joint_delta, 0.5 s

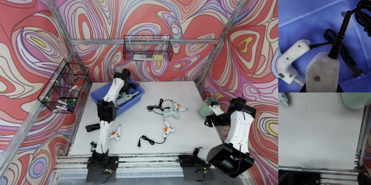R joints -37 70 72 -84 -8 -42, 181 -412 196, 20 2 -98, 8 -100 0, 93. L joints -16 136 139 -77 -11 -31, 504 192 137, 30 12 -95, 29 -96 -3, 33. Camera -120 65 886, 63 -1 -77, -2 -100 0

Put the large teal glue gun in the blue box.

L523551402617495530467
